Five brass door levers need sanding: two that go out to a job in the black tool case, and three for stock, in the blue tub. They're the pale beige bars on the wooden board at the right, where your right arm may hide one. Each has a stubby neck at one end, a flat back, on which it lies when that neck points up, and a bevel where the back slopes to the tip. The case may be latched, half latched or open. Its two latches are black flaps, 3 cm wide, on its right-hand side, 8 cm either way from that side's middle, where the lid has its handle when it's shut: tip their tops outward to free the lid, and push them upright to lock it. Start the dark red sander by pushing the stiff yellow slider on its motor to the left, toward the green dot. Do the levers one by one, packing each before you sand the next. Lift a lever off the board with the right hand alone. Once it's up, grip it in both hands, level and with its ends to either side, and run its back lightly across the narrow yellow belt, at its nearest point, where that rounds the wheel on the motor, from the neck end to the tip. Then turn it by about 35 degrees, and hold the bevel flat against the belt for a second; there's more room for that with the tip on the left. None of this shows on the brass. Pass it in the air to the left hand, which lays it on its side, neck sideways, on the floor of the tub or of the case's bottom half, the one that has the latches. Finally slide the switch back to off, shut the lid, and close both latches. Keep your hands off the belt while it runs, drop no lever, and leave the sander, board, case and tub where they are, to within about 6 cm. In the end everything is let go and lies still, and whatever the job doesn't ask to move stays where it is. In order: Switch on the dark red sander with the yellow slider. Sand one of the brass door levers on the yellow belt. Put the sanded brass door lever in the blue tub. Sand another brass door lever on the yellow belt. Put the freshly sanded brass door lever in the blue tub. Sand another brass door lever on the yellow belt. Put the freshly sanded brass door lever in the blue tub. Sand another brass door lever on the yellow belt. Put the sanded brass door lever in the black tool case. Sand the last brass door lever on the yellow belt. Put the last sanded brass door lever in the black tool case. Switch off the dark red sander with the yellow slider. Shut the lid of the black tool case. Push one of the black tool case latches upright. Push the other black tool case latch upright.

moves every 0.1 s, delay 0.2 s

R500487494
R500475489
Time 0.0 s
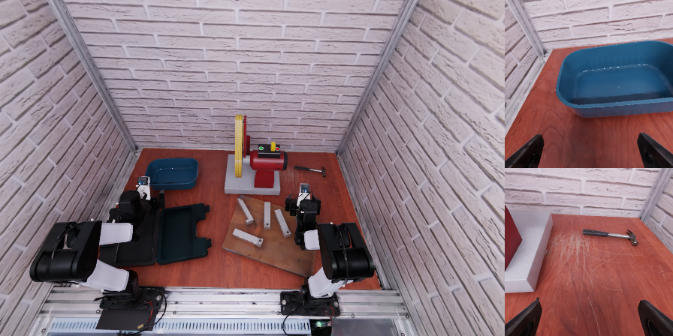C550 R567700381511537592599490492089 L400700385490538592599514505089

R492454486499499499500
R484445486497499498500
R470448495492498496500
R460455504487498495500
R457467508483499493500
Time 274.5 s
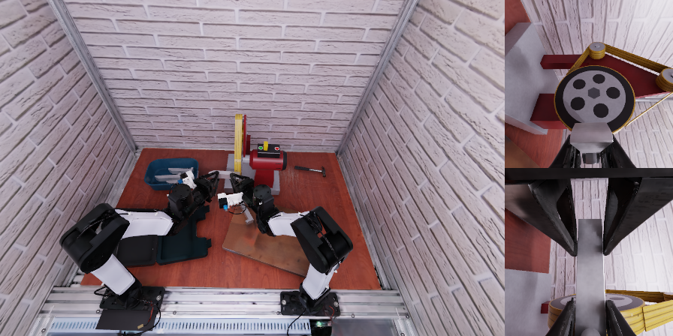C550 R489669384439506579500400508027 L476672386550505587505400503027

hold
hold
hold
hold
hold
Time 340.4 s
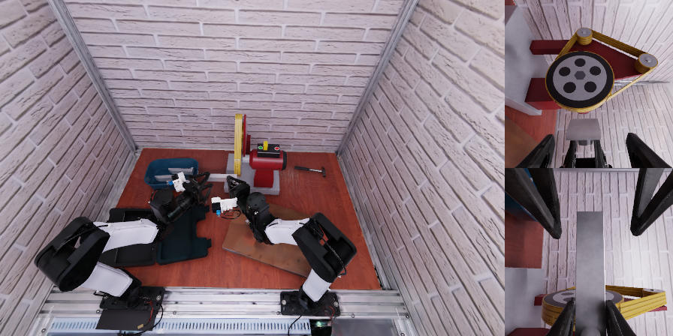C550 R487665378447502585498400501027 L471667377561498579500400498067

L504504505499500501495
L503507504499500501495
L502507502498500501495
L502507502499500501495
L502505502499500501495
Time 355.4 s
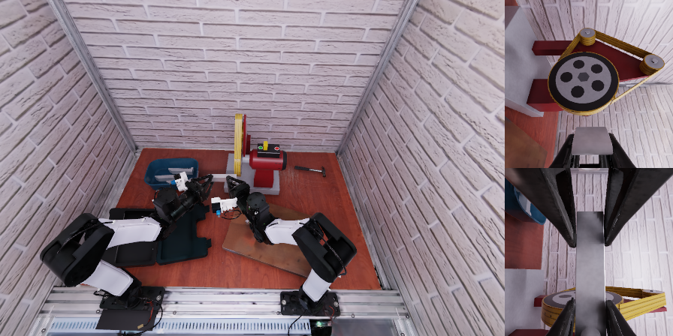C550 R486665378446502584498400501027 L472668379561500580501400499027

hold
hold
hold
hold
hold
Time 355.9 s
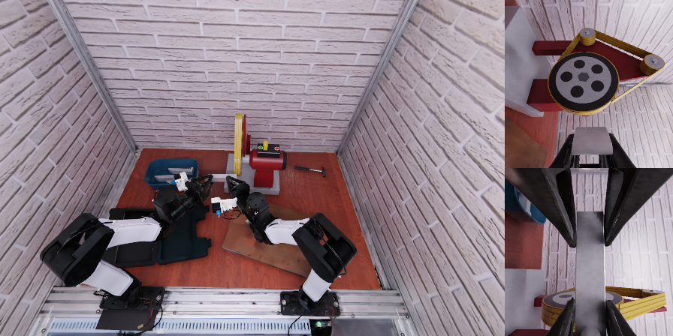C550 R486665378446502584498400501027 L472668379561500580501400499027

hold
hold
hold
hold
hold
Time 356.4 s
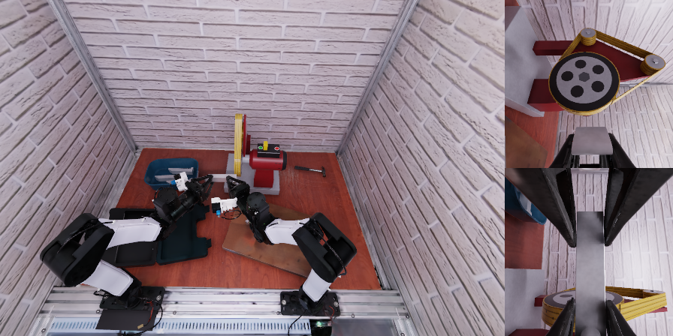C550 R486665378446502584498400501027 L472669379561500580501400499027

hold
hold
hold
hold
hold
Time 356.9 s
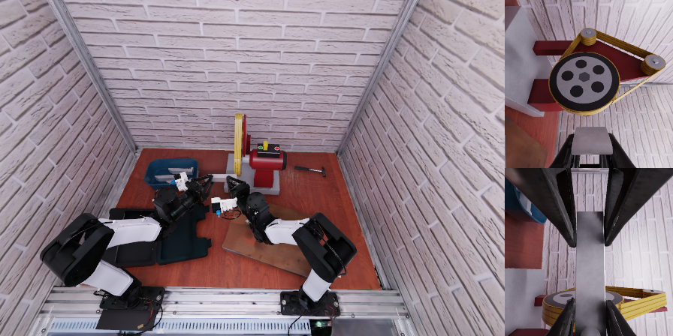C550 R486665378446502584498400501027 L472669379561500580501400499027

hold
hold
hold
hold
hold
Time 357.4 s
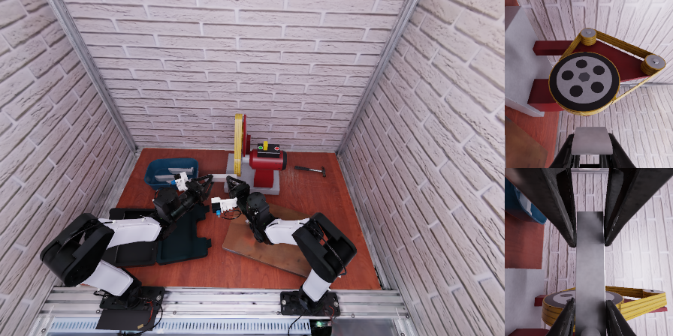C550 R486665378446502584498400501027 L472669379561500580501400499027

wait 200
R500499503 L500500503
R499499506 L499500507500501499500
R499499510500501500490 L499500510
R498499513 L500499513
R497498515 L499499515
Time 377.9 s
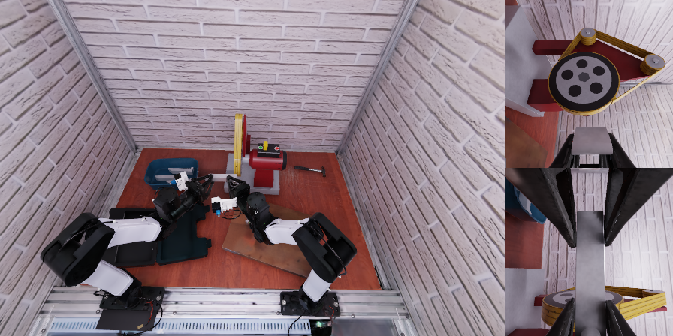C550 R487665378447502585498400501027 L473669379561500579501400499027

R496498515500501500490 L498499515500501500500
R496498515 L499499514
R496499514 L499500514500502500500
R497500514500501500490 L499501514
R497500514 L499501514
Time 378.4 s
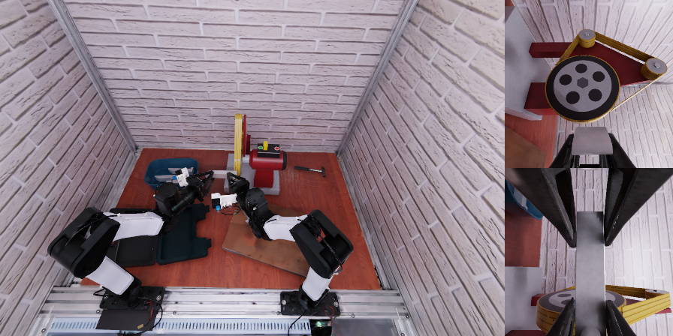C550 R486665382449502586497400501027 L472668384562499578500400498027

R500500510 L502501509
R504500506 L506501505
R507500503 L510501502
R510500503 L511501502
R500500500 L500500500
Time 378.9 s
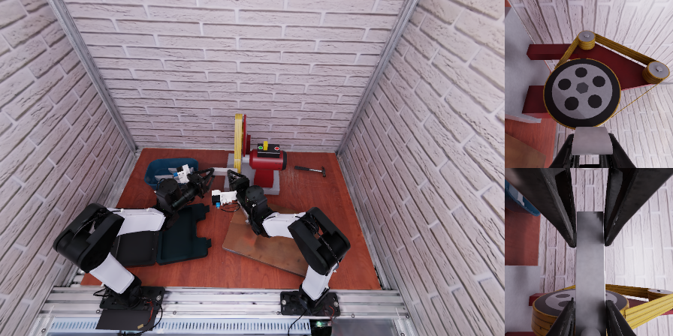C550 R487665385450503586497400501027 L473668387563499577500400499027

R500500500500500500490 L500500500
R500498499 L499498500
R501498500 L501498498
R501498500 L501498499
R501498500 L501498499
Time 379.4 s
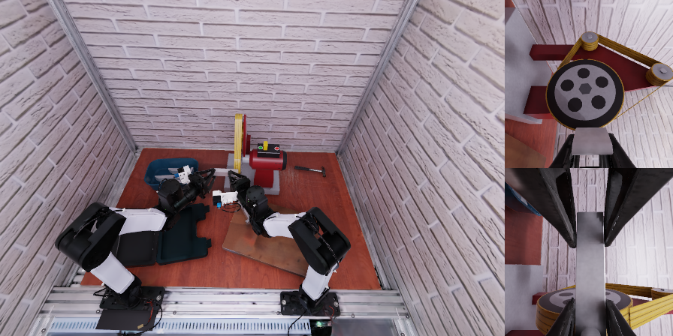C550 R487666385450504586497400503027 L473669387562500578500400500027

R501498500 L501498499
R501498500 L501498499
R501498501 L501498498
R501498501 L501498498
R502498501 L501498499
